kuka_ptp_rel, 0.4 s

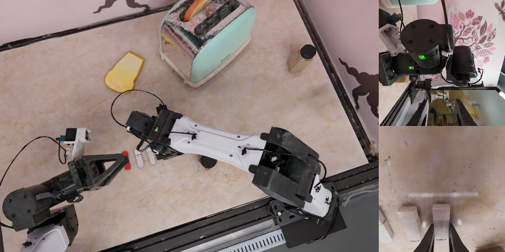R joints 50 128 96 -60 -1 50, 267 12 15, -4 -1 -100, -1 -100 1, 19. L joints -1 86 20 75 80 -100, 252 133 206, 14 -99 2, 1 2 100, 33. Camera 164 7 750, 21 -8 -97, -30 -95 1

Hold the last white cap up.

R: PTP_REL {A1 -0.11, A2 0.27, A3 0.49, A4 -0.51, A5 -0.38, A6 -0.12}
R: GRIP(34.9)
L: GRIP(33.6)
